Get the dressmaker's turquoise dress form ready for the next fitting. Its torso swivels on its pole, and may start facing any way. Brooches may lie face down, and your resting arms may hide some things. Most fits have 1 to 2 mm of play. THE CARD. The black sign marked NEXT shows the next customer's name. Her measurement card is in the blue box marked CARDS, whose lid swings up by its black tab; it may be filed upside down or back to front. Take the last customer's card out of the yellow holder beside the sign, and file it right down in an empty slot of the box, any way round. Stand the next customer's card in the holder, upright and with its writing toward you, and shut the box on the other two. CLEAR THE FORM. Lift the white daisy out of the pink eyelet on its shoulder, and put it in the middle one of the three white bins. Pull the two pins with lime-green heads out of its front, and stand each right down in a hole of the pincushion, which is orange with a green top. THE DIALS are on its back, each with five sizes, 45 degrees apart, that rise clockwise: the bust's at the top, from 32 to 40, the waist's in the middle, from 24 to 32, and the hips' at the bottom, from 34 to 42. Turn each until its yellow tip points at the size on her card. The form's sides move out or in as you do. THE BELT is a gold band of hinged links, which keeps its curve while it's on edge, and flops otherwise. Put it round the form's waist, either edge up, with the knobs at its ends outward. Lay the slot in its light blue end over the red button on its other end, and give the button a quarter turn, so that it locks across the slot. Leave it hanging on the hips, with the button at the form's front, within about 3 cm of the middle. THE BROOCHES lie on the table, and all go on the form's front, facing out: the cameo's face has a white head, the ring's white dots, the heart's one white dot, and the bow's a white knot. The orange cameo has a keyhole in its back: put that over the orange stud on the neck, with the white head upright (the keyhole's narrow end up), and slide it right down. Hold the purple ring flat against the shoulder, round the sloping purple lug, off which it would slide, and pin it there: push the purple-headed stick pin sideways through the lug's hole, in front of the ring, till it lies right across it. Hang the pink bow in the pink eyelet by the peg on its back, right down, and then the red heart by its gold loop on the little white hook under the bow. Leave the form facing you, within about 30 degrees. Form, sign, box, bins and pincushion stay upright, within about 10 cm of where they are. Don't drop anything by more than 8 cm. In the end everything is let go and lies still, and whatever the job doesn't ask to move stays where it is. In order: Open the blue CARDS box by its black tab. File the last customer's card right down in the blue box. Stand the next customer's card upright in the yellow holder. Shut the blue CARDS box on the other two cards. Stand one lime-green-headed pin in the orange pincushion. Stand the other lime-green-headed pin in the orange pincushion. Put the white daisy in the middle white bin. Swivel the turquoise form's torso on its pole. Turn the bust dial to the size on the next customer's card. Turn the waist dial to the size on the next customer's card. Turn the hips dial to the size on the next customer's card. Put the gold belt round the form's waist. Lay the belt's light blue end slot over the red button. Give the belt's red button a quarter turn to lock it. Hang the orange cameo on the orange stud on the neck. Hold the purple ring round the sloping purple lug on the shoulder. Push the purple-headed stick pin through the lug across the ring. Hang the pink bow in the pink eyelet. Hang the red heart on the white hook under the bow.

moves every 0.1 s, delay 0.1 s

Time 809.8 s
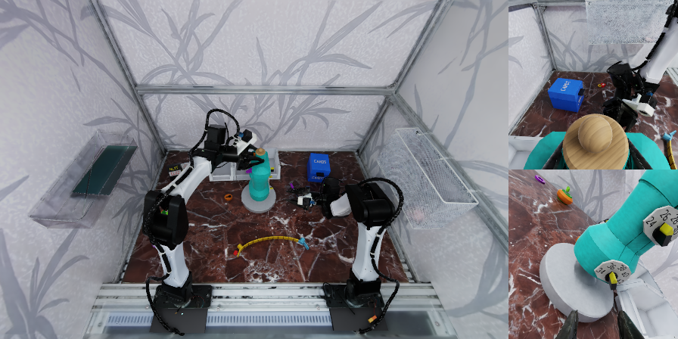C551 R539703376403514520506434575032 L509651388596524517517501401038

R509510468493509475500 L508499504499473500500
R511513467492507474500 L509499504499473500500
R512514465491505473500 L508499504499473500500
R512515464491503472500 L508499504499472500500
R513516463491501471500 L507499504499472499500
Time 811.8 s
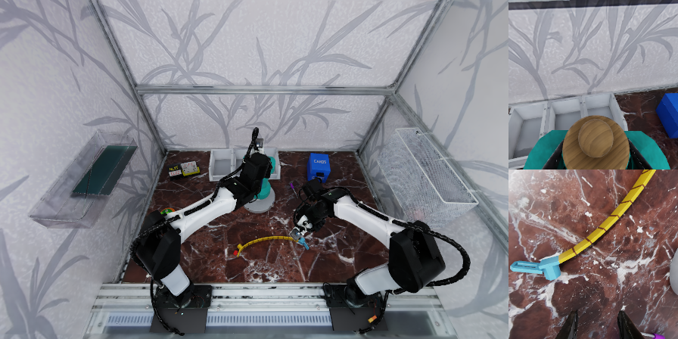C551 R551706343476597508431477568032 L507651391512528595599500487038

R512499479494491484500 L505499500504479500500
R511499483495493488500 L505499500504483500500
R511499483495494489500 L505499500504489501500
R511498483495493488500 L506499500504492501500
R510497482495492487500 L507499500504494501500
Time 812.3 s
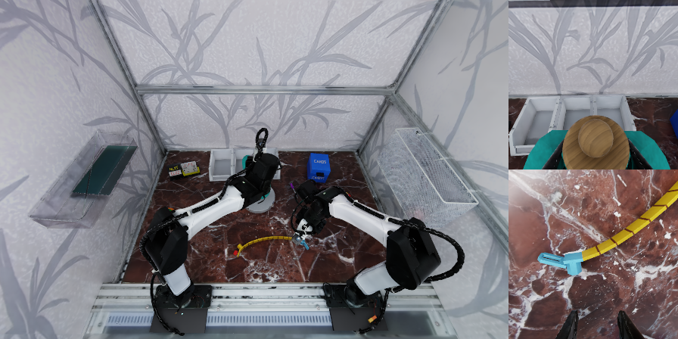C551 R553706340490599504423490563032 L507651391500528596600500500038

R510497482495492487500 L507499500504494501500
R511498484496494490500 L507499500504494501500
R511498487496496493500 L506499500504495501500
R509497489497498495500 L506499500503498500500
R508497490497499496500 L506499500
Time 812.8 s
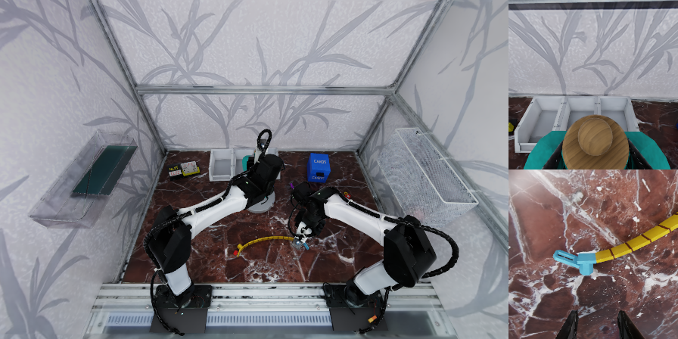C551 R553706338498600502419497558032 L506651391493526596600500507038

R507497490496499497500 L506499500
R506497490496499497500 L507499500
R505497491497499498500 L507499500
R503498494 L506499500
R501498496 L507499500
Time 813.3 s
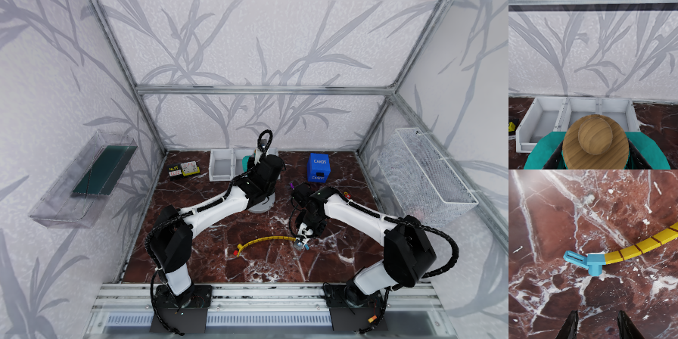C551 R555706335501600499418501557032 L506651391492525596600500508038

R500498498 L506499500
R500498500 L506499500
R500498501 L506499500
R500498501 L506499500
L506499500
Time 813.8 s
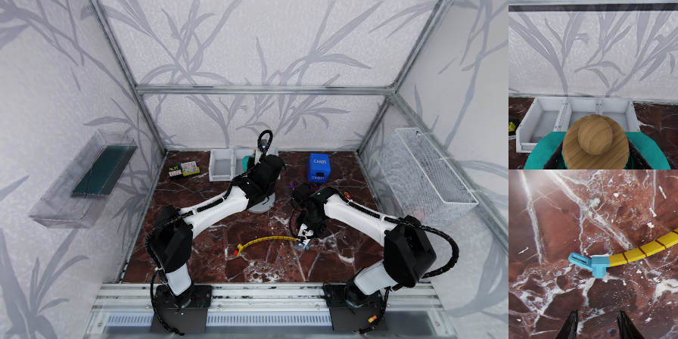C551 R555705335501600499418502557032 L506651391492525596600500508038

L507499500
L506499500
L506499500
L506499500
L506499500501502500519
L506499500501502500519
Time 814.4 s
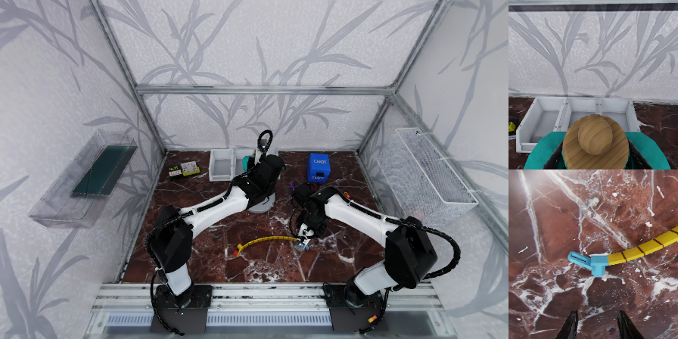C551 R555705335501600499418501557032 L507651390493525597600500507045

L503499501500502501511
L497498501
L498498501
L498498501
R499508500 L498494486
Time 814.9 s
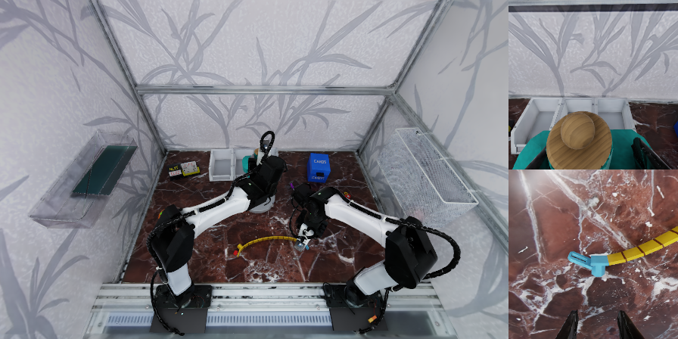C551 R555705335501600499418501557032 L509651390494525597600500506056

R499516500 L500491471
R500523500 L499490456500502501500
R500527500 L499489444499505501500
R499521501 L495497451498512504500
R499515502 L484507467497515507500
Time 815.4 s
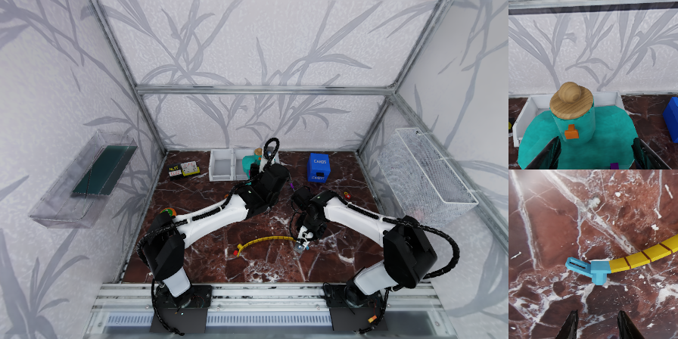C551 R555710335500600500418500557032 L514648376505525597600502494057

R499510501 L475519482496517512500
R500508500 L480521486496521513500
R501508498 L486519485496524512500
R502508497 L490518483496526512500
R502507497 L491518482497527511500
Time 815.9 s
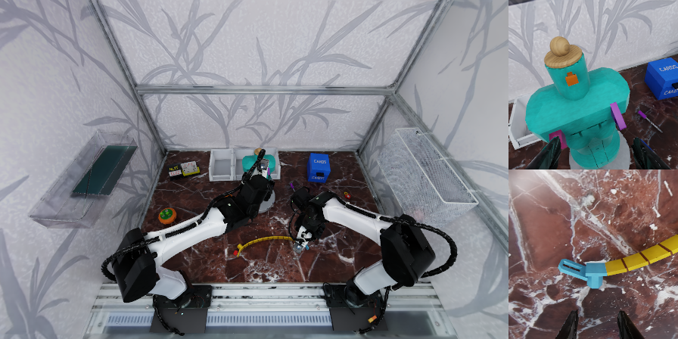C551 R555712335500600501418500557032 L507656369528534590593514466057

R501505498 L492521482497527512500
R500502499 L492524481496527513500
L493525480496528513500
L492528478495528514500
L491531476494528514500
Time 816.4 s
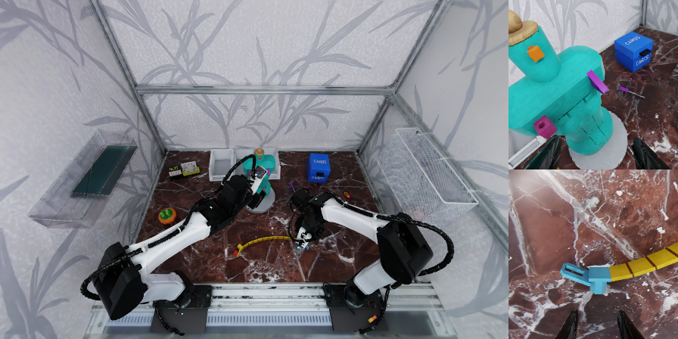C551 R555713335501600499418501557032 L505662364551543574573524436057

L491533474494529515500
L490534473493529515500
L489536472493529515500
L489536471493529514500
L489537470493529514500
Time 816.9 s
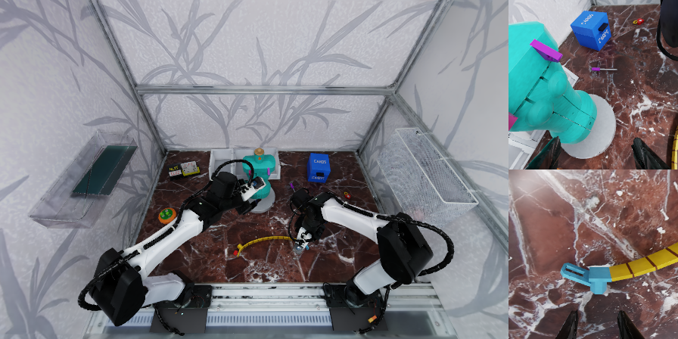C551 R555713335501600499418501557032 L503671358566555550542529414057

L489538470492529515500
L488538471491529515500
L487534471492529514500
L485532470492529514500
L483532468492529514500
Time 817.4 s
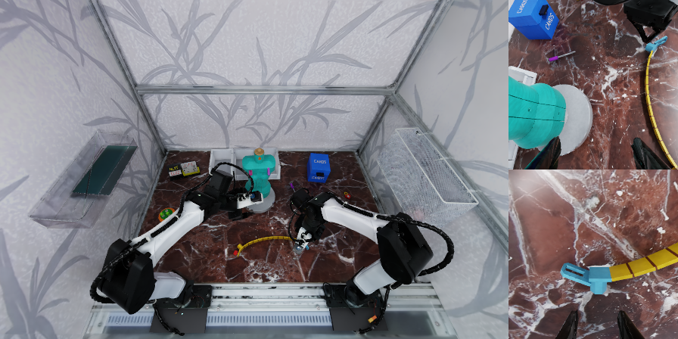C551 R555713335501600499418501557032 L500683351569569521503526404057

L481533467492529514500
L479533466491529514500
L477533464491529514500
L476532463490528514500
L474531461490529515500
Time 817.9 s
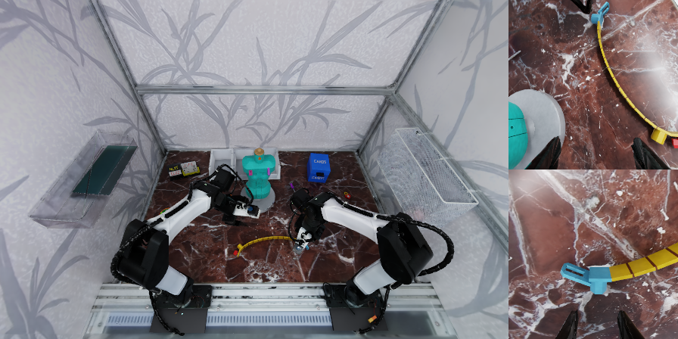C551 R555713335501600499418501557032 L496694343560580493464519409057

L473530460490529515500
L471531459490528516500
L469534458490528517500
L474538464491521515500
L480541469493514512500
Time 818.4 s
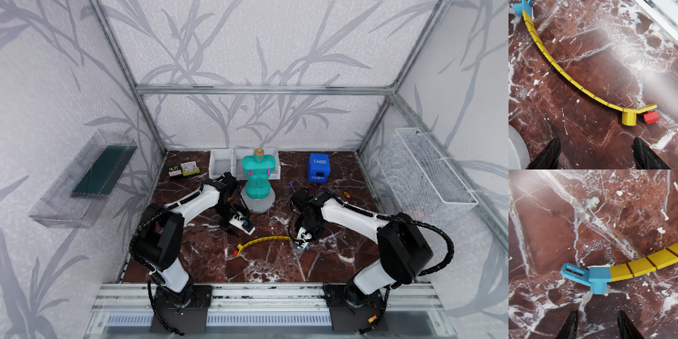C551 R555713335501600499418501557032 L491706335544585471434509425057

L483531475493507510500
L484519481494503508500
L486509487496501507500
L486506486495500507500
L486506485494499508500
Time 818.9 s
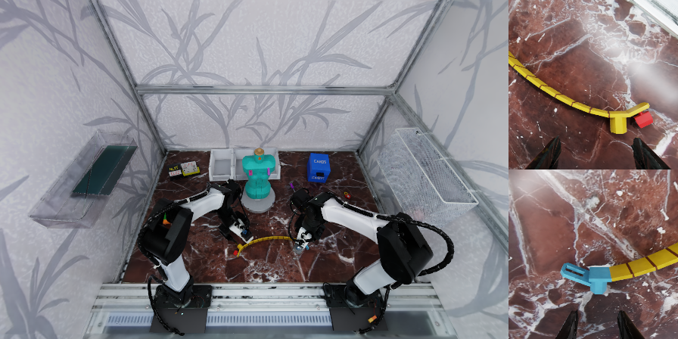C551 R555713335501600499418501557032 L490712333541586469429508430057

L485506484494499508500
L486505484494499507500
L489502487494499505500
L494499492496499503500
L498498496
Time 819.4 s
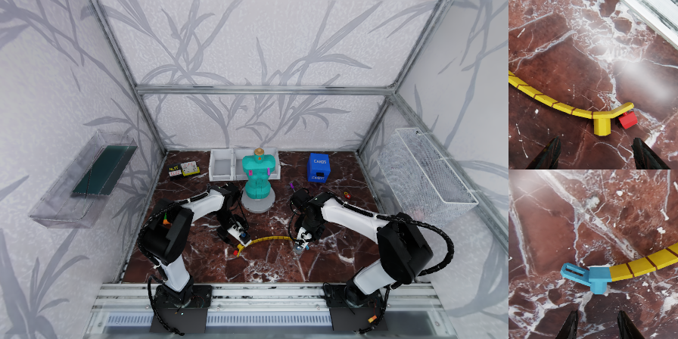C551 R555713335501600499418501557032 L487714329535587464428500430057

L500499498
L500499500
hold
hold
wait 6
R500509501 L502508500501499500472
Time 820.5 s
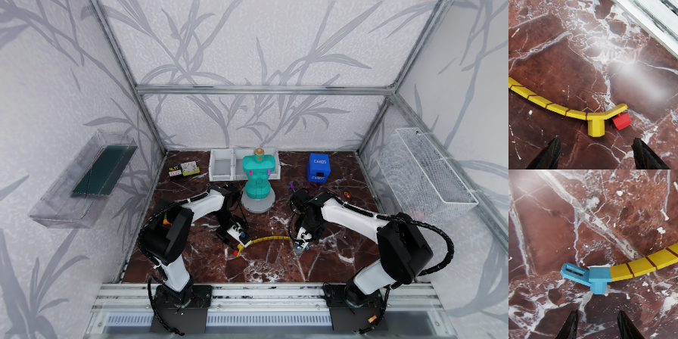C551 R555713335501600499418501557032 L487714328535586463429499430057

R499516501 L502514499501499500472
R498520503 L503518500501498500486
R495518505 L504517503
R494514508503499502500 L505517504
R494511508503500503500 L505516504
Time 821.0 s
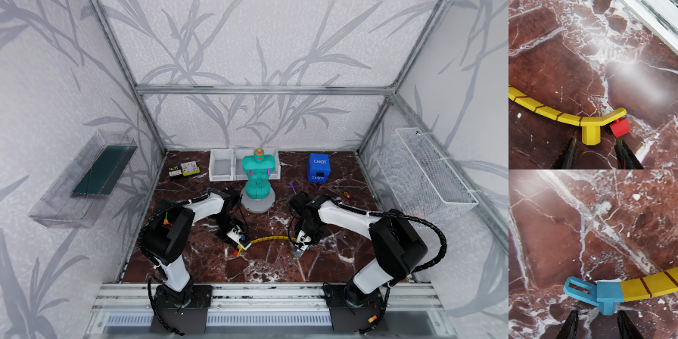C551 R556719334503600497418504557032 L486718327535587465430499428029

R495508507503499502500 L504515503
R495508507503499502500 L503515502
R495508506503499502500 L503515501
R496510505 L503516501
R496509505 L503515501
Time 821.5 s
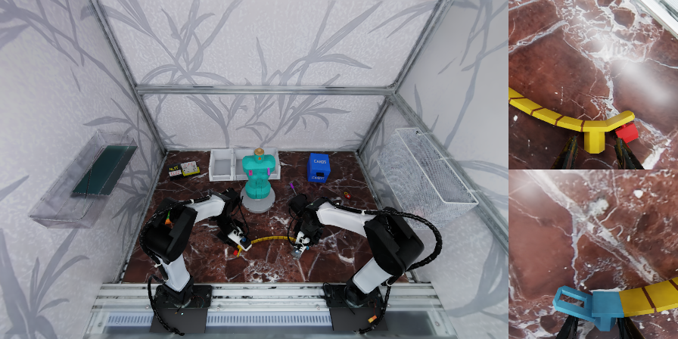C551 R556723334502600497418503557032 L487721327536587465430500428029

R496506505 L502513501
R496503506 L502510501
R496501505 L502508501
R497500505 L502507501
R497500504 L501507501
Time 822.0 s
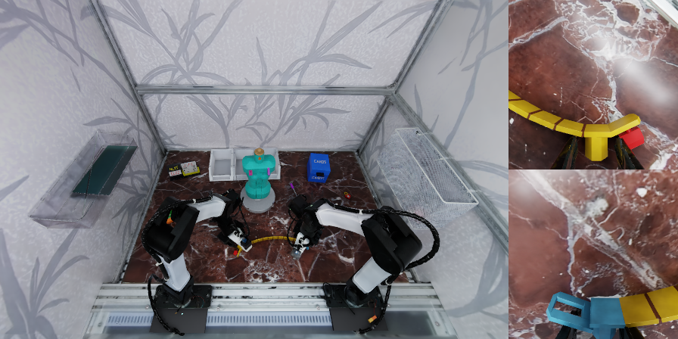C551 R555724334501600498418502557032 L488722327536587466431500428029

R497500504 L501507500
R498500504 L501506501
R498500503 L501503501
R499500502
hold
